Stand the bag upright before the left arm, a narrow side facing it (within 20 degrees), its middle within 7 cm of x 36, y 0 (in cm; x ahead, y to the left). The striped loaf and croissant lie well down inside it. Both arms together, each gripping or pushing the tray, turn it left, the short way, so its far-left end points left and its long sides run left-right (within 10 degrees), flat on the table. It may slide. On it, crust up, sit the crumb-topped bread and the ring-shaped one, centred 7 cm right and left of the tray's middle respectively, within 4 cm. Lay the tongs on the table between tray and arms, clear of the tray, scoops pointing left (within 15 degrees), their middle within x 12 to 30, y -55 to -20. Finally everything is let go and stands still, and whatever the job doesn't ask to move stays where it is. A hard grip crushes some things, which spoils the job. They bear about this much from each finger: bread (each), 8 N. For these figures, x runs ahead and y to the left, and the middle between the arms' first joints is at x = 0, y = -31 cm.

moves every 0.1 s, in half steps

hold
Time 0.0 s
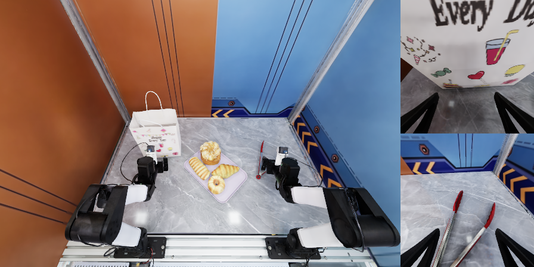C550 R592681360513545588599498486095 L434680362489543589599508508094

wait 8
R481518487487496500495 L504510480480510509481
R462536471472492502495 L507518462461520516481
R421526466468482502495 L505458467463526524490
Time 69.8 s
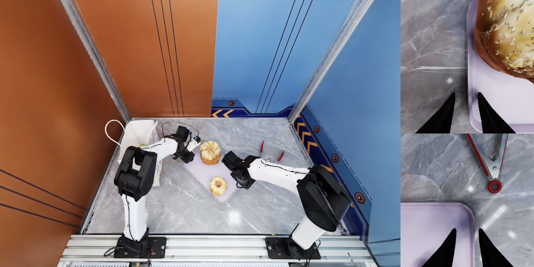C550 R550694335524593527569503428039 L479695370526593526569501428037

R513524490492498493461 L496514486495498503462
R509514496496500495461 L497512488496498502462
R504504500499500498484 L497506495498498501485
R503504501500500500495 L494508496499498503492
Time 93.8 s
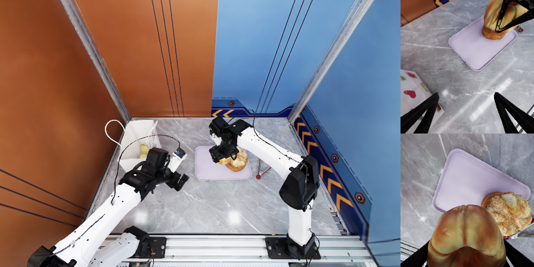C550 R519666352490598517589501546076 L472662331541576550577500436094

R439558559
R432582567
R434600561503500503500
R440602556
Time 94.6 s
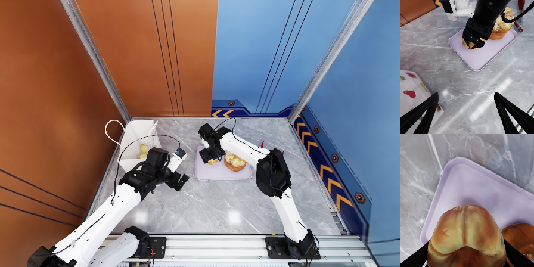C550 R508688363489598517589501546076 L472662331541576550577500436094

R492558502499502498500
R495556498497502497500
R495544498
R494532501
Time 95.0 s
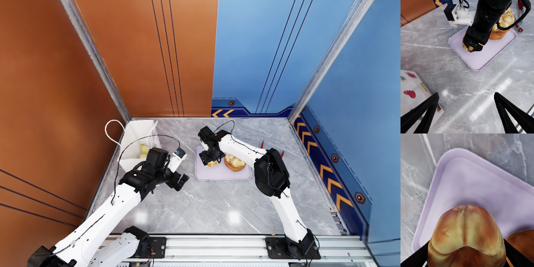C550 R508693363490598517589501546076 L472662331541576550577500436094

R496526500499500498513
R496526500499500498513
R501526493496500495508
R507526486492500493500
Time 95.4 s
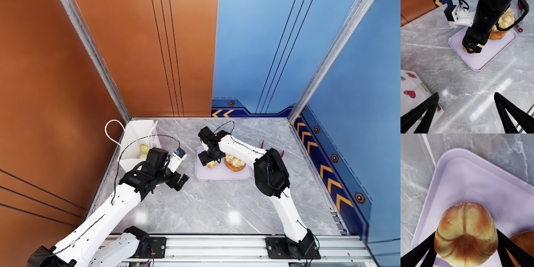C550 R508693363490598517589501546088 L472662331541576550577500436094

R511506482490502492500
R514486478489502490500
R516444486492510493500
R513406499499518498500
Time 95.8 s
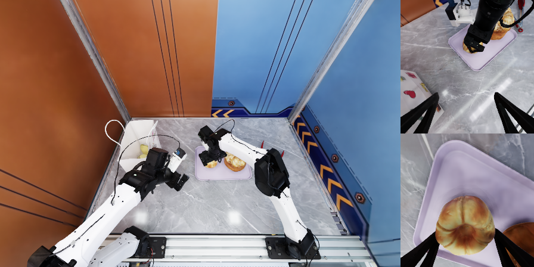C550 R509689362493599514590500544088 L472662331541576550577500436094

R541388499502534499500
R575384492502548499500
R609384483499558498500
R629378489504566500500
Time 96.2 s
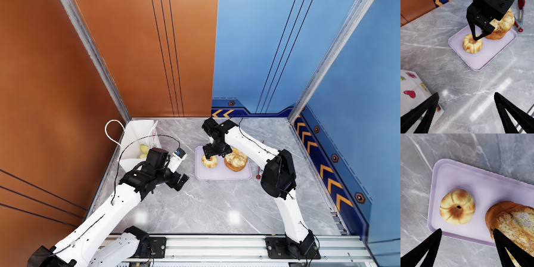C550 R515677361495599515596500530088 L472662331541576550577500436094

R632400490504566500495
R626426486502560499495
R598458483499552498495
R577476485499546498495
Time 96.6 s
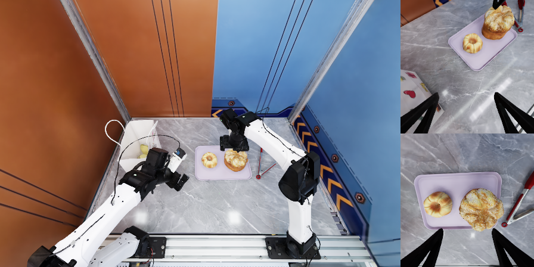C550 R535664361500598518600501496082 L472662331541576550577500436094

R585480483501550497495
R604474481501554497495
R616466484505556497495
R613462487508556498495
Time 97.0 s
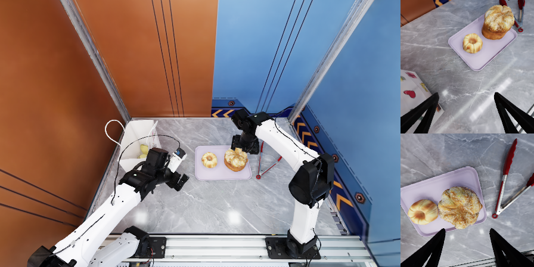C550 R547664358505599516597499475076 L472662331541576550577500436094

R591468491509550500495
R571476496511544499495
R586490500511552499495
R608500501513560500495
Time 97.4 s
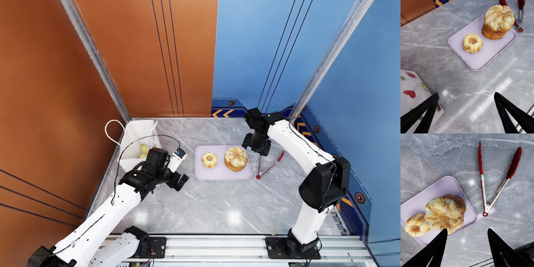C550 R562662357510598516586500449068 L472662331541576550577500436094

R632518501515568500495
R641532499517568499495
R621548499514556496495
R598560503510544498495
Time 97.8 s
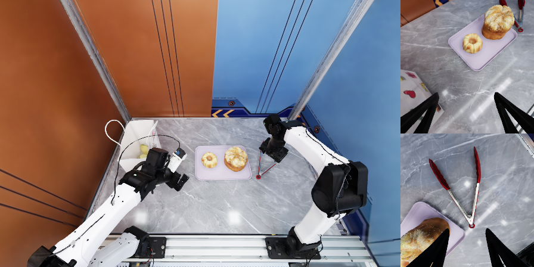C550 R584671354516598513565499424062 L472662331541576550577500436094

R562556506507528497495
R537548505505516497495
R519526509505508496495
R513512509505504496495
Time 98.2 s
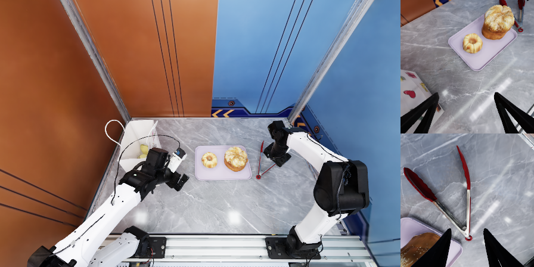C550 R589678353517598512558500419055 L472662331541576550577500436094

R511502510503502497495
R511502504501502497495
R510502502498502496495
R510504502498502496495
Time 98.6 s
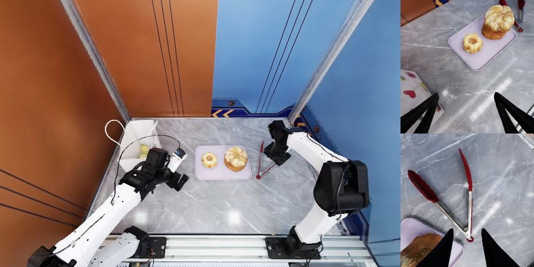C550 R589678354517598513558501419048 L472662331541576550577500436094

R509504500498502496495
R507502501499502498495
R504500500500502500495
R503500501500502500495
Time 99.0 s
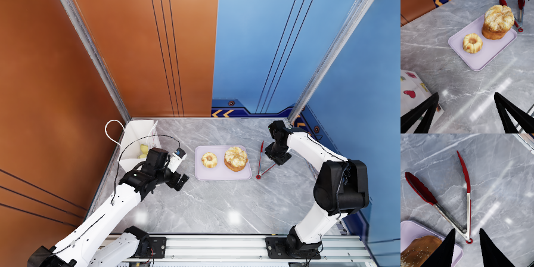C550 R590678354519597513557500418041 L472662331541576550577500436094

hold
hold
hold
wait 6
R502512514504498500500
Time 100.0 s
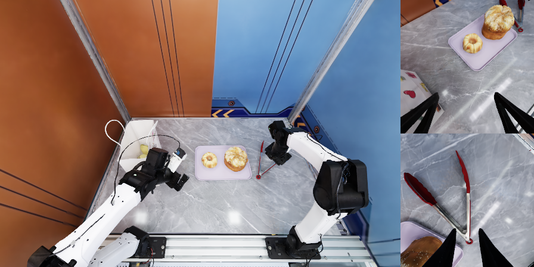C550 R590679354519597512557500418039 L472662331541576550577500436094

R506526528509498500500
R513548529509498500500
R521568521
R521578508497498499500
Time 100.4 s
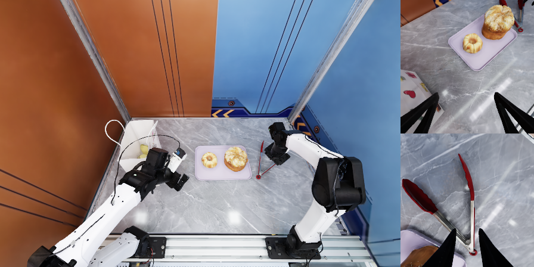C550 R592683357519597516556503417039 L472662331541576550577500436094

R520578504
R513560505
R511544504
R508532503500496500500
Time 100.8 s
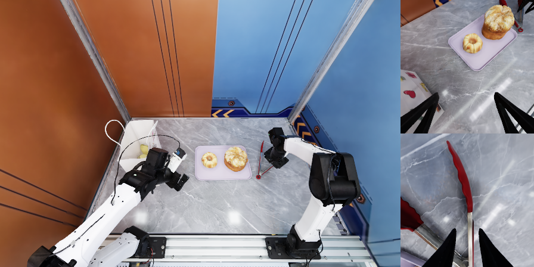C550 R595693358519597514555501417039 L472662331541576550577500436094

R506530499
R504526494
R502522490496496500500
R500516491
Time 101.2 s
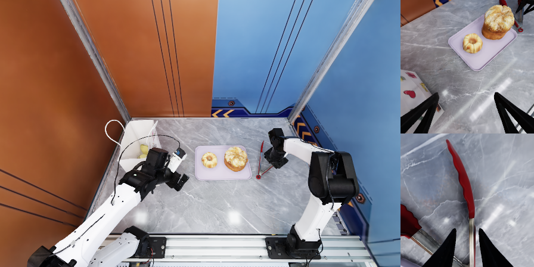C550 R595695359519597514555501417039 L472662331541576550577500436094

R500514491
R500512491
R500512491
R500512491496498502461
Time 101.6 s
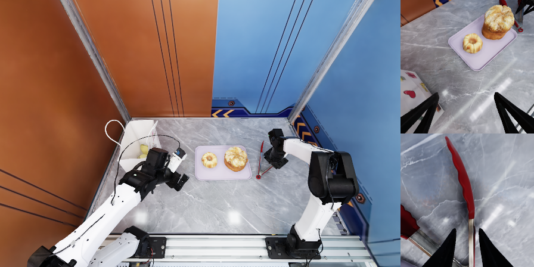C550 R595696358519597514556501417028 L472662331541576550577500436094

R501508493496498502461
R501504497498500501484
R499502498498500501494
R497502499498500501494
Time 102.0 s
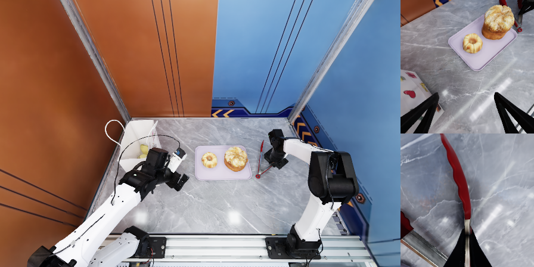C550 R596697358519597513557500418008 L472662331541576550577500436094

R498502496498500501494
R498504490496500502494
R499504483492500502494
R498486477489502501494
R497468470487504501494
R488436468490502502494
R476402476498502501494
R467392486507500501494
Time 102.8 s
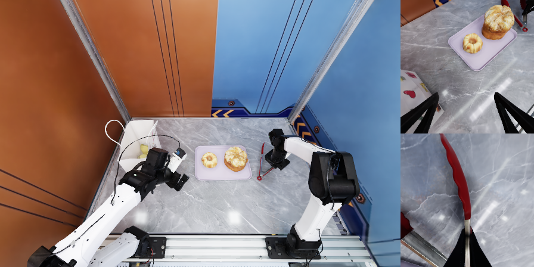C550 R596694353519598505556494417008 L472662331541576550577500436094

R465386501516500501494
R472412506516500501494
R483438506512502501494
R491458504509502500494
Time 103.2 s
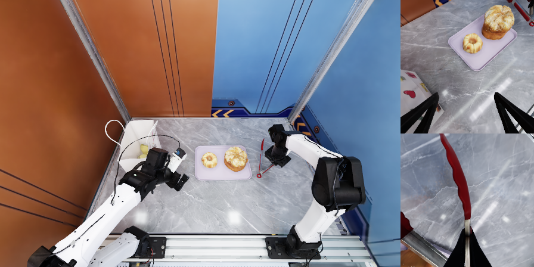C550 R592685353519598509557496418008 L472662331541576550577500436094

R492462506509502500494
R492462510512502501494
R492460512512502501494
R492462512512502501494
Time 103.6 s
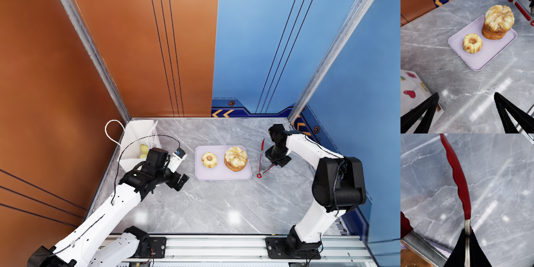C550 R592684352519598508557496418008 L472662331541576550577500436094

R492470512511500499494
R496484506506500499494
hold
R502506499
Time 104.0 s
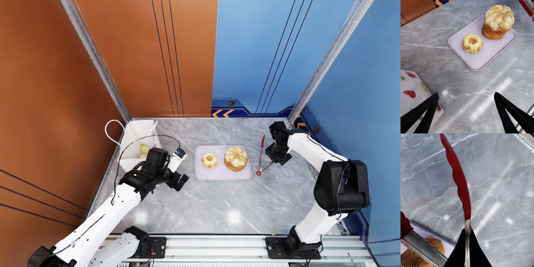C550 R591679354519597513556500417008 L472662331541576550577500436094

R502506499
R502506499
R502506499
R502504499
R502504499
R502504499
R502504499
R502504499
R502504499
R502504499
R502504499
R500504500
R500504500
R500504500
R502504495500472500494
R504504489500446500494
R514502458499420503494
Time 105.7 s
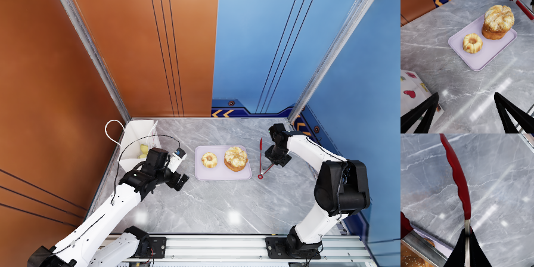C550 R591683351518598512567497426008 L472662331541576550577500436094

R523486434503406505494
R531476415505400506494
R530474411505396506494
R510476422505404506494
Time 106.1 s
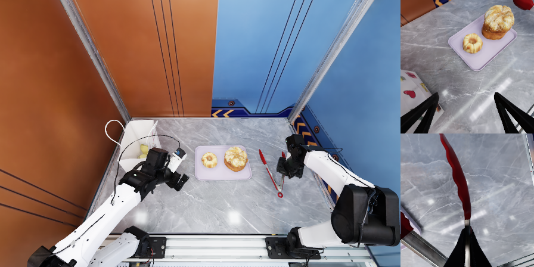C550 R599681336510598517591497460008 L472662331541576550577500436094

R497478431505412506494
R473476451505426506494
R458476462503438507494
R443474476502446508494
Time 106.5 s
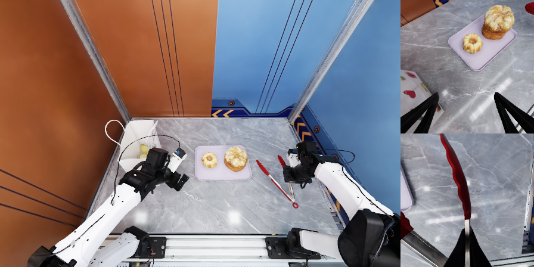C550 R598677329505598521600497491008 L472662331541576550577500436094

R432476481500450509494
R409476480500444509494
R395472482504440509494
R404474487507446510494
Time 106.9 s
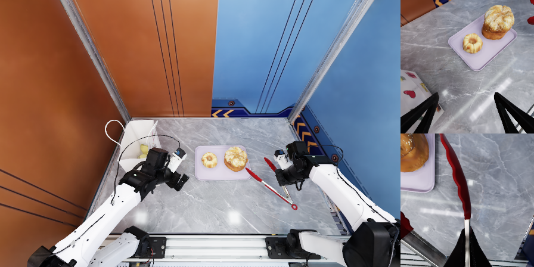C550 R588676326500598520599497515008 L472662331541576550577500436094

R422480490505456511494
R423488487502456510494
R414494485502450508494
R401496482502446510494
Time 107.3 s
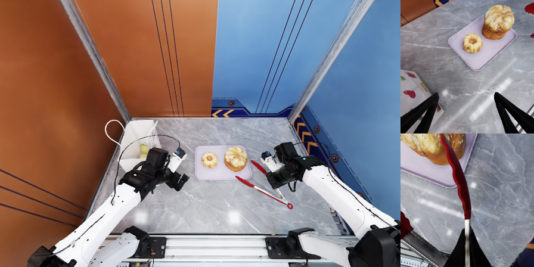C550 R576674325495598520592497539008 L472662331541576550577500436094

R405498480501448511494
R415500488503454512494
R423500496505456511494
R402514497508446512494
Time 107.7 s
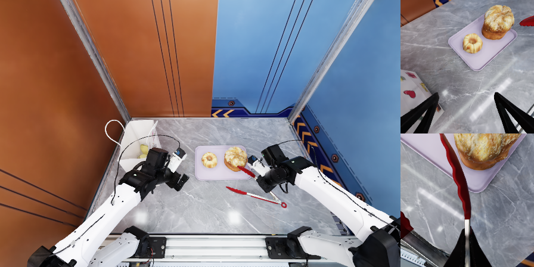C550 R562675322489598519578497563008 L472662331541576550577500436094

R379526492506436513494
R369546483503432512494
R375560476498436510494
R409562480498452510494
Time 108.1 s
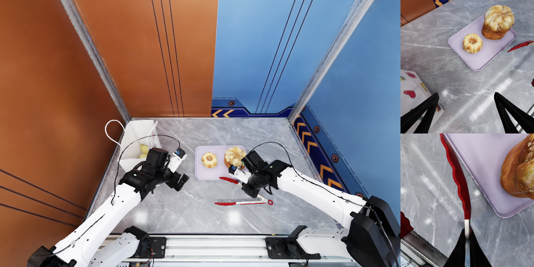C550 R547682320484598515556497583008 L472662331541576550577500436094

R435558488498468510494
R464548493499482512494
R477544493498490510494
R481534493498492510494
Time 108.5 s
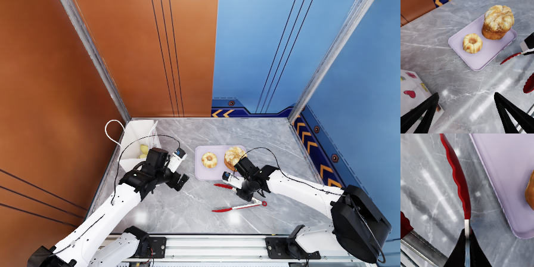C550 R541691318483598512546498589008 L472662331541576550577500436094

R480528494498492510494
R481522493498494510494
R486524489495494509494
R488516488494494507494
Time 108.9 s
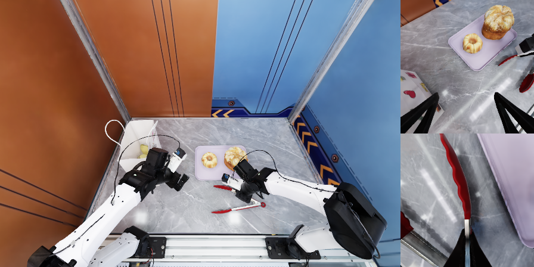C550 R541696318483598512546497589008 L472662331541576550577500436094

R486510489494494507494
R488506488494494507494
R490504487494494507494
R490504487494494507532
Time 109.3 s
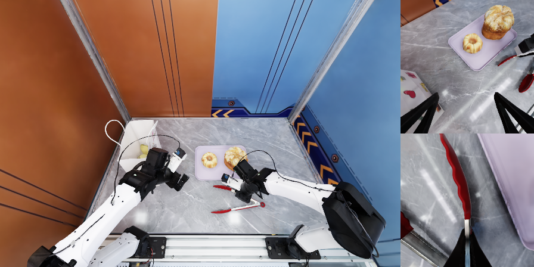C550 R541696318482598512545497589008 L472662331541576550577500436094

R490504487494496507532
R496504482490496502523
R505504478488498499500
R512488474489498494500
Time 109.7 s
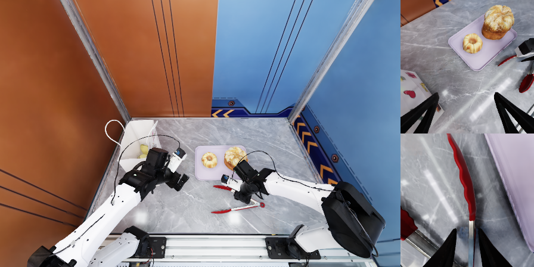C550 R540697317480598510544500590038 L472662331541576550577500436094

R516470473488498492500
R518436476490494493500
R512402488496492500500
R525376497499492503540
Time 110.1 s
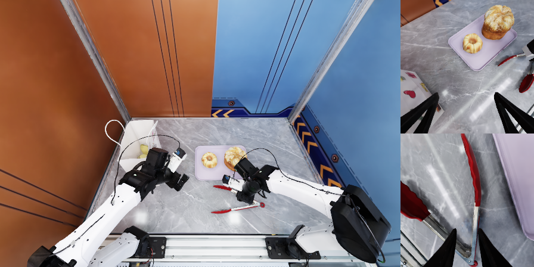C550 R542689314482598505541503591047 L472662331541576550577500436094

R544374495499494503540
R565380498498498501538
R573386501498502501519
R562404505501502502510
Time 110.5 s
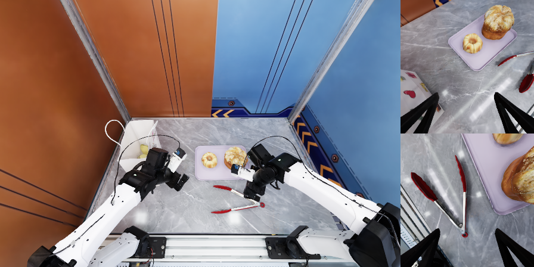C550 R548673318480598508542502591094 L472662331541576550577500436094

R548422504503502503500
R528452494
R516470491
R507480490
